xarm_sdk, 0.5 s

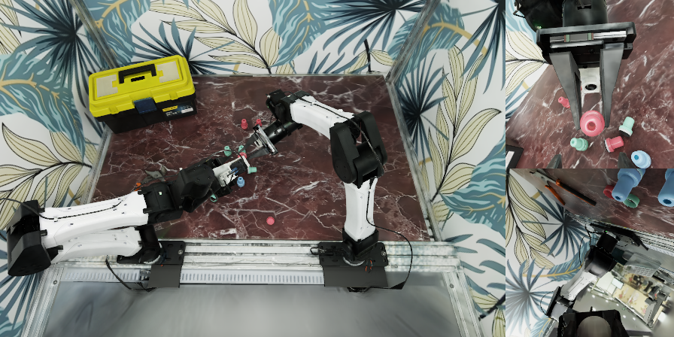R 261 20 158, -46 81 -36, -65 -58 -49, 24. L 210 53 191, 75 -51 -42, -65 -53 -54, 37. Camera -159 -24 879, 46 2 -89, 1 -100 -2
right.set_servo_cartesian([261.0, 20.5, 157.5, -126.3, 52.7, -0.9])
right.set_gripper_position(223)
left.set_servo_cartesian([210.0, 52.9, 191.3, -127.5, -47.0, -94.6])
left.set_gripper_position(348)

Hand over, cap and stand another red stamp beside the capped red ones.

right.set_servo_cartesian([261.7, 21.3, 165.9, -123.8, 51.4, 0.6])
right.set_gripper_position(0)
left.set_servo_cartesian([210.2, 51.2, 198.5, -125.5, -48.4, -95.8])
left.set_gripper_position(349)
